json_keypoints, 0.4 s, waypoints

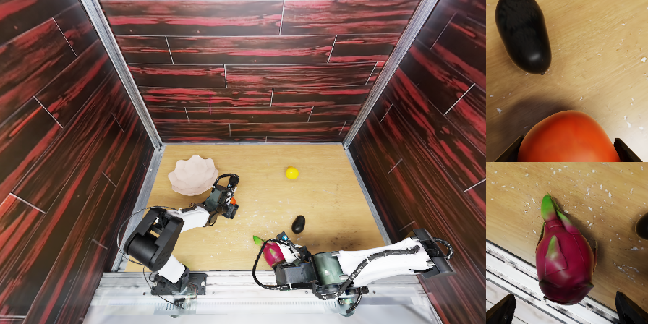R 58 -90 120, 44 23 -87, 48 -88 0, 90. L 322 125 37, 55 -31 -77, -50 -87 -1, 73. Camera -112 64 897, 63 0 -78, -1 -100 0
{"right": {"points": [5.1, -118.4, 223.6, 31.7, -42.2, 119.3, 83.9, -138.5, 119.8]}, "left": {"points": [255.8, 162.7, 129.7, 298.8, 84.7, 36.7, 345.4, 165.2, 37.3]}}

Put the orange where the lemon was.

{"right": {"points": [5.3, -118.4, 223.6, 31.9, -42.1, 119.3, 84.1, -138.6, 119.8]}, "left": {"points": [263.5, 155.7, 160.7, 308.4, 84.3, 66.7, 348.3, 152.1, 67.1]}}
